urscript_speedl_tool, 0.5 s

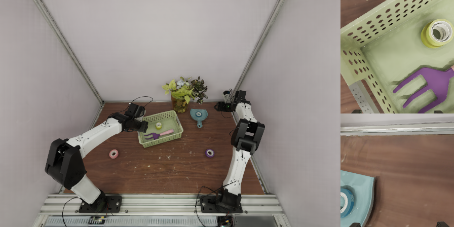R 364 697 648, -30 71 64, 95 26 15, 65. L -195 660 452, 11 87 47, 97 1 -24, 62. Camera 794, -1 76 65, 100 2 0

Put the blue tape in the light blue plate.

speedl(in_tool([0.001, -0.001, 0.000, 0.00, 0.00, 0.00]), a=5) # right
rq_move(83) # right
speedl(in_tool([0.000, 0.000, 0.000, 0.00, 0.00, 0.00]), a=5) # left
rq_move(92) # left
